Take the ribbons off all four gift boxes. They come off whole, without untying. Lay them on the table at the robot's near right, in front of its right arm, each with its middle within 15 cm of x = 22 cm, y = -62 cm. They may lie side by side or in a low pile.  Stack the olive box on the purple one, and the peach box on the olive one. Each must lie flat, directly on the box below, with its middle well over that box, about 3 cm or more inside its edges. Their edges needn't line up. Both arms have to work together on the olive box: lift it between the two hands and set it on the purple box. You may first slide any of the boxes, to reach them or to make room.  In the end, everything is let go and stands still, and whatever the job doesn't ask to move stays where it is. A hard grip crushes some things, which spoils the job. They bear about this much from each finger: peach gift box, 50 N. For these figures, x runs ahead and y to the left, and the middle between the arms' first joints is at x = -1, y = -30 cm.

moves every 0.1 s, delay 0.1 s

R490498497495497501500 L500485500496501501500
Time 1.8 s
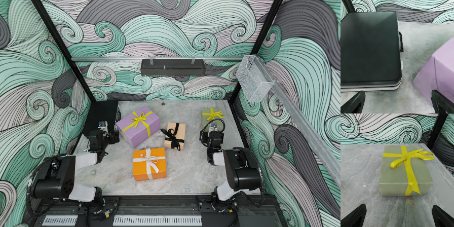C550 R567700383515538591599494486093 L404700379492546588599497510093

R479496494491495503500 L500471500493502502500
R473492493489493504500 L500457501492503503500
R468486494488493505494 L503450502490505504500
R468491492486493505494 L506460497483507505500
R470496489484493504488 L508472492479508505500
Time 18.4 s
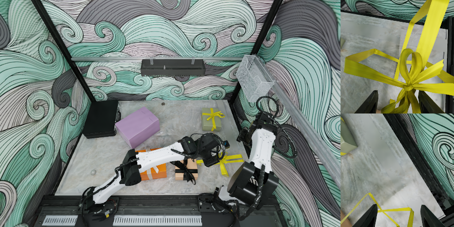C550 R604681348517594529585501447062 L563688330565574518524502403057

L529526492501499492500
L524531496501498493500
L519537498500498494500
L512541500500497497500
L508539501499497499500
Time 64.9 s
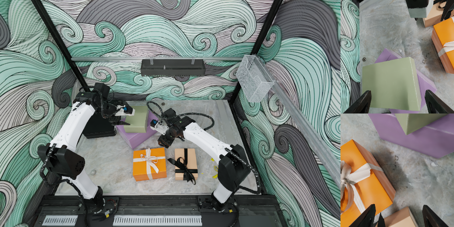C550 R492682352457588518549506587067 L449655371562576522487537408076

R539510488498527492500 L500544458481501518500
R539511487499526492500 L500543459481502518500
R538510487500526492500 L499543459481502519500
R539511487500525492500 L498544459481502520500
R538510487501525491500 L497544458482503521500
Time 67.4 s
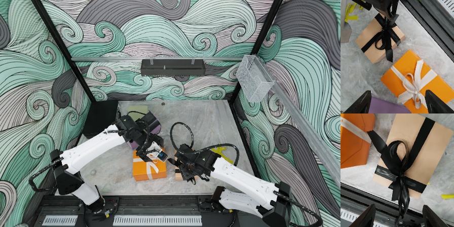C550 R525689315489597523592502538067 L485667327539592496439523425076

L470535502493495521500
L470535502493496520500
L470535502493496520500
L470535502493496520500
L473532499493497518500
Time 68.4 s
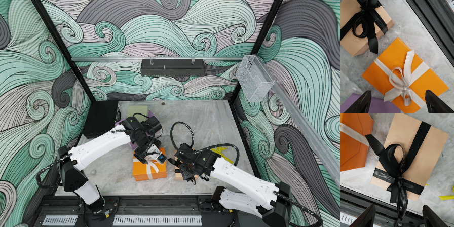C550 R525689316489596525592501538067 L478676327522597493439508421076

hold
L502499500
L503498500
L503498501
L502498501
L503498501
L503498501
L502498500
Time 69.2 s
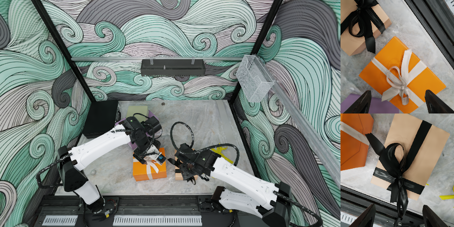C550 R525689316489596524592501538067 L477676327522597492438507422076

hold
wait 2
R501512500 L500512499499499500500
R502525500500501500500 L499525499497499502500
R502535500 L499535498496499503500
R501536501 L499537498496499503500
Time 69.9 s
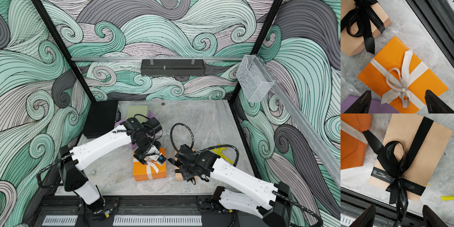C550 R527695315491597523592500538067 L477681327520598491438505422076

R497529503502502503500 L501535500497498502500
R495524504503502503500 L501532501497498502500
R495518504502502503500 L502525501
R496514505502502503500 L501520501
R497513504502502502500 L500516500
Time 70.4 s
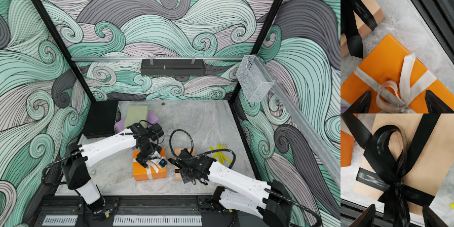C550 R526703315490597523592501538067 L477691327517598488438501421076

R499514502 L499515499
R499514501 L499512499498498500494
R500514501 L498510498498498501494
R500512501500502500494 L498508498498498501488
R501509501500502500494 L497508498498498501488
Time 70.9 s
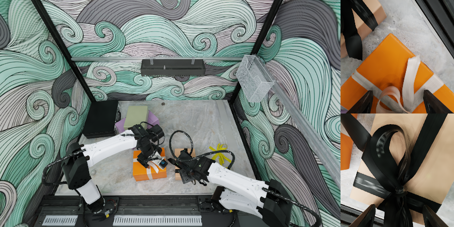C550 R526707316489596524593501538066 L478692327518598489438503421067

R501507501500502500488 L497508497498498501488
R501506500500502500488 L497508497498498501488
R502507499500501499488 L497506498498498501488
R502507499500501499488 L498503499499499501488
R503506499500501499488 L497504498499500501488
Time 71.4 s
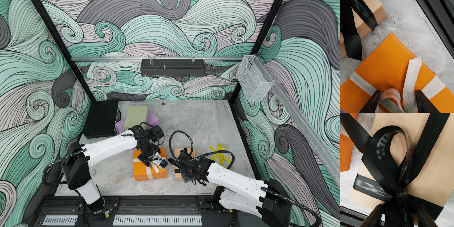C550 R525707316488596525593502538047 L478693327519598489439503421047

R503506499499501499488 L496504496498500502488
R505505498499501498488 L496503496498500502488
R506505497499501497488 L496503496498500502494
R506505497499501497488 L496503496498500502494
R506505498499501497494 L496503496498500502494
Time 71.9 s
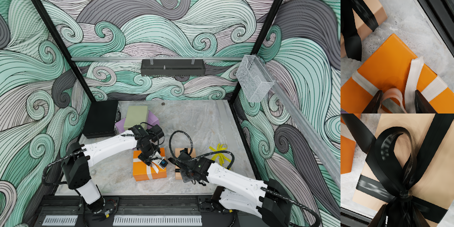C550 R525707316487596525593503538036 L478693328519597489440503420044

R506505498499501497494 L496503496498500502504
R506504498499501497494 L496503496
R506505498499501497504 L496503496
R506504498499501497500 L496503496
R506504498499501497500 L495503496
R506504497499501497500 L496501496
R506504498499501497500 L496500496
R506500507499502497500 L495498496
R506495516499503497500 L496496496
R505494528499504498500 L496492496
R503493535500503498500 L496487496
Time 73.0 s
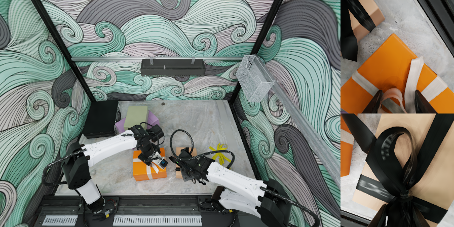C550 R526707319488596525594503534036 L478693328519597489439503420044

R500494539501502499500 L496479496
R499495540501501499500 L497471498
R498495542502501500500 L501465501
R497495544503501500500 L503461503
R497494545503501501500 L503470502
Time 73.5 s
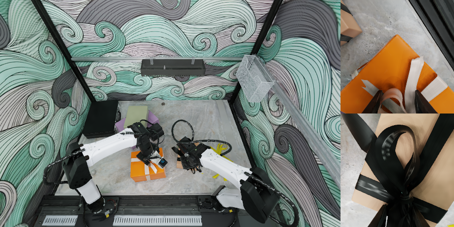C550 R527707333493597522597501526036 L477687326516598486440499420044

R496494546504501501500 L501480501
R496494545504501501500 L500488500
R495494542504501501500 L502489501
R495494538504500501500 L503489502
R496494534504500501500 L504489503502500498500
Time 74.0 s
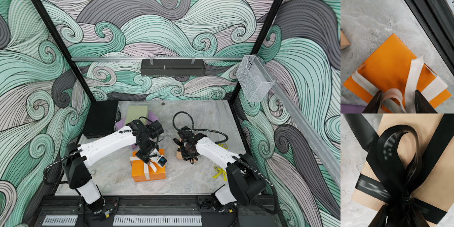C550 R527707347494597522598501521035 L476685326515598485440498420044

R496494529504499501500 L504490503502500498500
R496494526504499501500 L503493502
R497494525504499501500 L501497501
R497494524504500501500
R497496521504499501500
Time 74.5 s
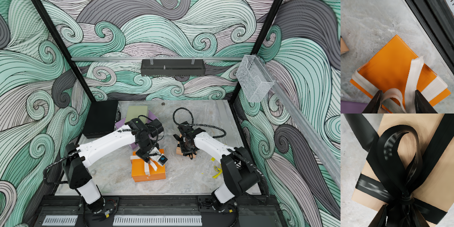C550 R527707352494597522598501519035 L477682327517598487440499420044

R497498517504499501500
R496500514505499495500
R496501514506498489500
R497501514507499483500
R499500512507499478500
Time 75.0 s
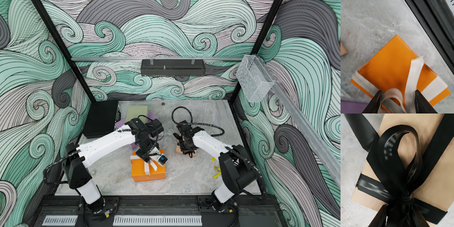C550 R526707354499597525598496520035 L477682327517598487440500420044

R501500509507500477500
R502500507506501476500
R504501505504502482500
R505503504502502488500
R505498503500502494500
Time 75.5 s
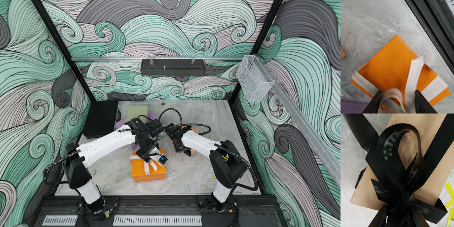C550 R525706356522592533593470521035 L477682327517598487440500420044

R505493503499502496500
R505486504498501501500
R505481503498501504500
R504478503498500507500
R501475503499499509500
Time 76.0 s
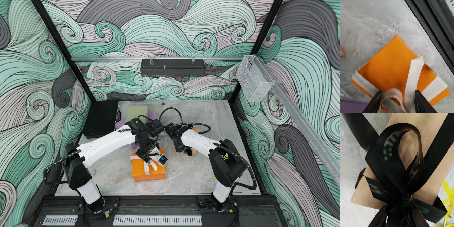C550 R527705356523592531594471518035 L477682327517598487440500420044

R498474503499498510500
R495474504500498510500
R493474506501497510500
R493473506502497510500
R493473506502497511500
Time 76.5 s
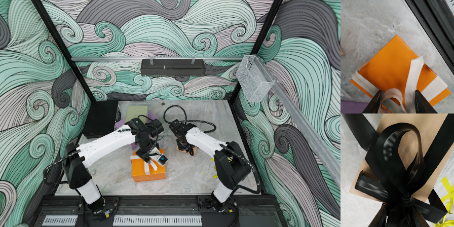C550 R529702355517595526596478518035 L477682327517598487440500420044

R493475507503497509500
R493478507503497507500
R493480507503497506500
R493481507504497505500
R493481508504498505500
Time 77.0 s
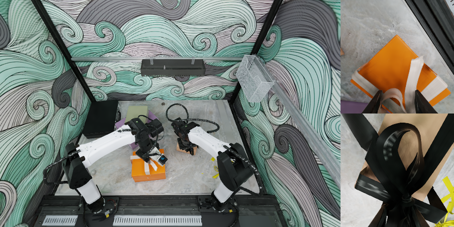C550 R529700355513596525597482519035 L477682327517598487440500420044

R493481508504498505500
R495483507504498504500
R497490504503499502500
R499497500
hold
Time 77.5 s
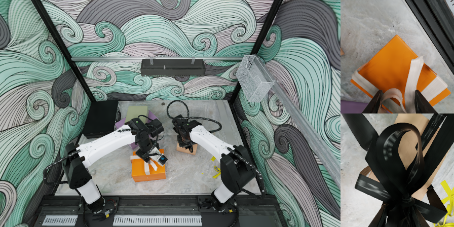C550 R527695357508595529597485520035 L477682327517598487440500420044

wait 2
R511495495499500500500
R522490489498500501500
R533491483497499501500
R538497477496499501500
R539506473494498500500
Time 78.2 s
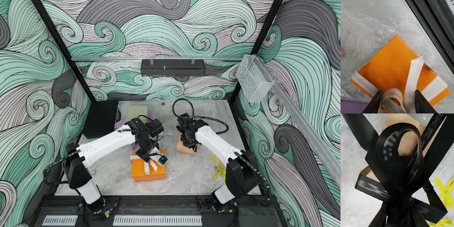C550 R533691355507595530597487519035 L477682327517598487440500420044

R538510473493498500500
R537510475493498501500
R536509475494499502500
R535509475495500503500
R534509474495500503500
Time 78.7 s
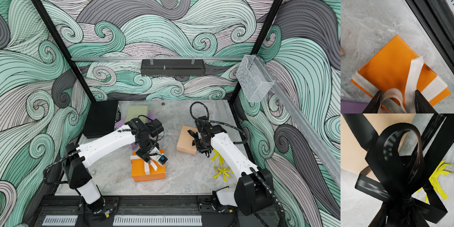C550 R551691346505597526598491516035 L477682327517598487440500420044

R530509476495501503500 L504486499502499496500
R527509478496501503500 L509471500504498493500
R520510481496501503500 L511464499505497491500
R523510480496503503500 L520471496503497492500
R527510478497505504500 L528484491499498494500
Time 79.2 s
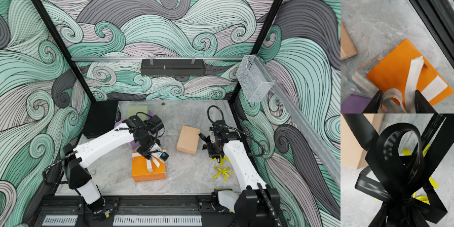C550 R564691340504597524599494509035 L482674329525597494442510419044

R531515477497507504500 L536499491497499496500
R530519476498507504500 L541511493494499497500
R522529480498504505500 L543519494493498498500
R518535485500501505500 L546518495493497497500
R510541493502496504500 L547514495493497497500
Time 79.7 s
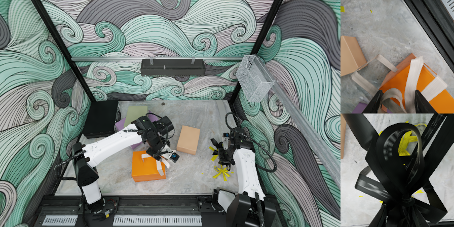C550 R578698330503598521600498495035 L496676327528596491442509419044

R505543500504493504500 L548512495493497496500
R500538505505491503500 L547513495493496497500
R499533508505491502500 L545515494493496497500
R499526509505493501500 L545516493493496496500
R499523507504495501500 L545516493494496494500
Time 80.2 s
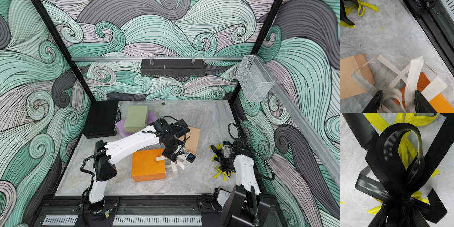C550 R579712329499597523600500502035 L514681326532594488445508417044

R498516505503497501528 L545516493495496492500
R498512503501499502528 L547515494495496490500
R497509502500499502517 L549515495496496489500
R497508500 L552515496496496488500
R497493502500502502500 L549515496496497489500
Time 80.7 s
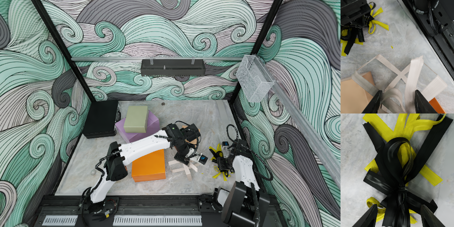C550 R580714331500597525600500503062 L530686325541590487450511414044

R498478505501504502500 L547514496495497490500
R499472506501506502500 L538511496495497492500
R501466517502508501500 L536514496495497493500
R501470521501510501500 L535518495494497494500
R501479518499509501500 L531518495495498495500
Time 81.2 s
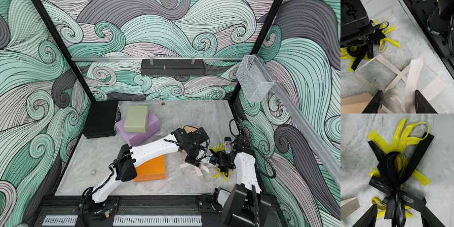C550 R581705335501596529600500499062 L542690325548587487454513412044

R504482521499511501500 L528527495494498495500
R506483524499513501500 L526533495493497495500
R505486521499511501500 L521527496494497495500
R506484524501512500500 L517536496493497498500
R506485523501512500500 L513541495492497499500
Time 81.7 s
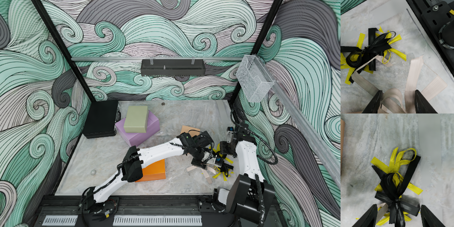C550 R582696345503595530599500489062 L551697325553583486458512410044

R505486522500511500500 L511539494493497500500
R506487521501510500500 L507537494493497501500
R505490517500509500500 L506529495494498501500
R504491515500509500500 L505525495494499501500
R503493514500508500500 L504523495494500501500
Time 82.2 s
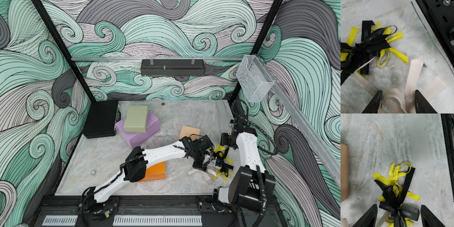C550 R584690355506594533598501478062 L553707324553583484462506408044

R503494512500507500500 L503522495495500502500
R503496509500506500500 L503519496495500501500
R502498506499504500500 L504516496496500501500
R501500504499503500500 L504515496496500501500
R500501502 L504515497496500501500
